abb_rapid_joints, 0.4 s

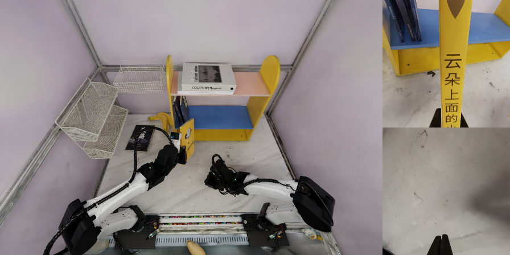R joints 52 78 34 -9 -3 69, 187 -38 54, 31 50 -81, -17 -81 -57, 0. L joints -43 64 43 -7 -16 -21, 297 85 223, 82 -39 -42, -33 -92 21, 9. Camera -117 50 893, 63 -1 -78, -1 -100 0
T_ROB_R: MoveAbsJ [52.0,77.8,33.8,-9.4,-3.4,69.1], vmax, fine, tool0;
T_ROB_R: g_MoveTo 0.0;
T_ROB_L: MoveAbsJ [-42.8,63.9,43.5,-6.5,-16.2,-20.8], vmax, fine, tool0;
T_ROB_L: g_MoveTo 8.8;

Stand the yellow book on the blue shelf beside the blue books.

T_ROB_R: MoveAbsJ [51.5,78.1,32.8,-10.3,-4.7,68.7], vmax, fine, tool0;
T_ROB_L: MoveAbsJ [-53.1,78.1,40.3,39.5,-48.9,-8.0], vmax, fine, tool0;
T_ROB_L: g_MoveTo 0.0;
